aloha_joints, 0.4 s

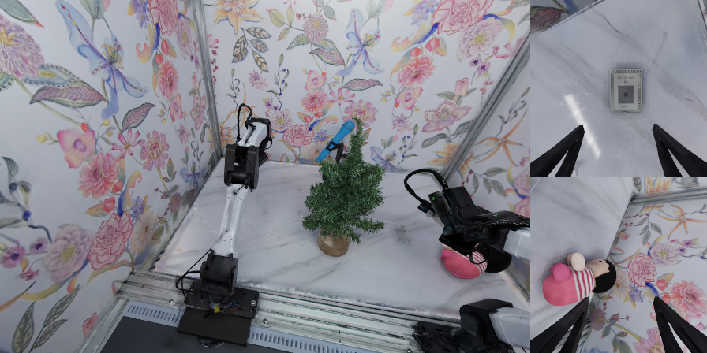R joints 23 53 34 -39 56 -38, 241 -358 173, 59 -66 -46, 33 -33 89, 82. L joints -2 149 149 -84 -17 -67, 518 345 90, 12 31 -94, 91 -41 -2, 90. Camera -261 136 653, 79 14 -59, 18 -98 0
[-0.028, 2.605, 2.602, -1.465, -0.291, -1.170, 0.96, 0.397, 0.929, 0.595, -0.677, 0.981, -0.672, 0.88]

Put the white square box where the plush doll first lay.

[-0.029, 2.606, 2.510, -1.347, -0.345, -1.164, 0.95, 0.397, 0.929, 0.595, -0.677, 0.981, -0.672, 0.88]
